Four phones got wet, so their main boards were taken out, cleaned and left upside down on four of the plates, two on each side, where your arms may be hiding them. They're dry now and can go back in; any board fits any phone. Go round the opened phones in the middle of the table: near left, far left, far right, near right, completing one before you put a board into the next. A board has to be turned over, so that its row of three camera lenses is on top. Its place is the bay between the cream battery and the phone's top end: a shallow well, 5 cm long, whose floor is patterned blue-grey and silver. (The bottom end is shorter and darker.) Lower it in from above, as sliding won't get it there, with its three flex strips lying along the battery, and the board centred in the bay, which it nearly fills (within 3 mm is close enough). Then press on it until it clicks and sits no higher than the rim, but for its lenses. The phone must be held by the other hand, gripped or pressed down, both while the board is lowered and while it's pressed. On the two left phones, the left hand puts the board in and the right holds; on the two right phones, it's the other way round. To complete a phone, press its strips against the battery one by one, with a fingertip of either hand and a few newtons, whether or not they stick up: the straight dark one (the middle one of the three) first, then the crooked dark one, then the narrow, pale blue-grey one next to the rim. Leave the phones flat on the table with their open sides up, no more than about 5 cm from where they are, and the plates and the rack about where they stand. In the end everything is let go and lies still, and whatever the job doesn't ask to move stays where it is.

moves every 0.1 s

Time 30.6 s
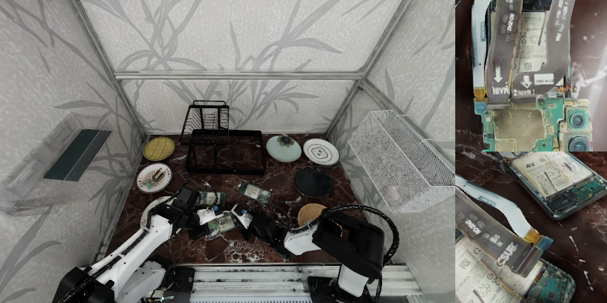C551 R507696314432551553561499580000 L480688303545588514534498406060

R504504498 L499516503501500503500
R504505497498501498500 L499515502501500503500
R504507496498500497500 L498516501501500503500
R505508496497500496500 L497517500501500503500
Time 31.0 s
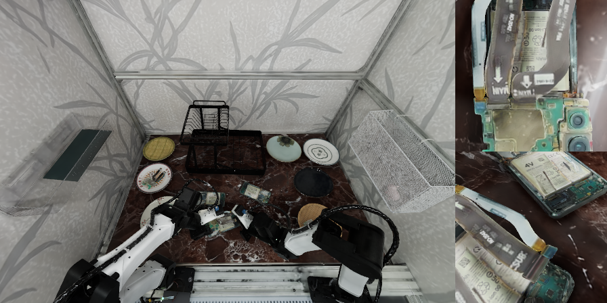C551 R507696314432550553561499579000 L481690304545588514533498406060

R506509495497500496500 L497517500501500503500
R506509496497500496500 L497514500501500503500
R506509496497500496500 L497511500501500503500
R506509495497500496500 L497509500501500503500
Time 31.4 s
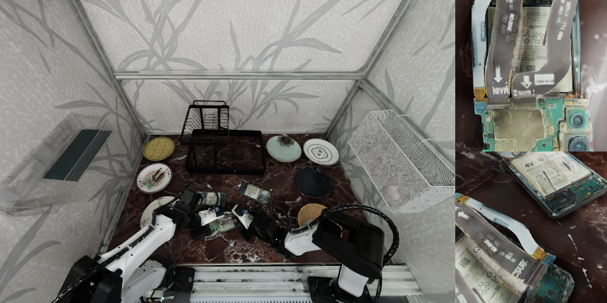C551 R507696314432550553561499579000 L481692304545588514533498406060

R506509495497500496500 L496509500500499503500
R506509496497500496500 L496509499500499503500
R506509496497500496500 L496509499500500503500
R506509496497500496500 L497507499
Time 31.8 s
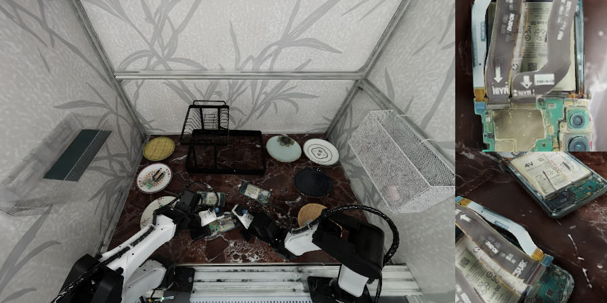C551 R507696314432550553561499579000 L481694304544589515534499406060

R506509496497500496500 L498504499
R505509496498500496500 L499502500
R505509496498500496500
R504507497498500497500
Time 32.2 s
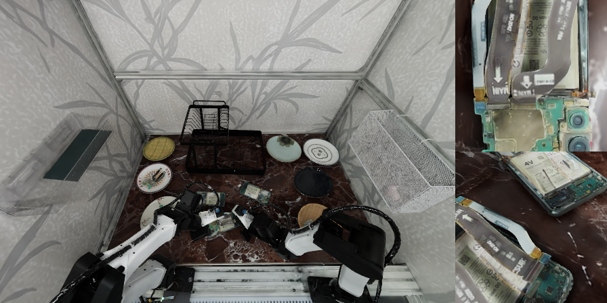C551 R508696314432551553561499579000 L480694304543589515534500406060

R504507497498500497500
R503507498499500497500
R503507498
R502507498
R503507498
R503506498
R502506498
R502506498
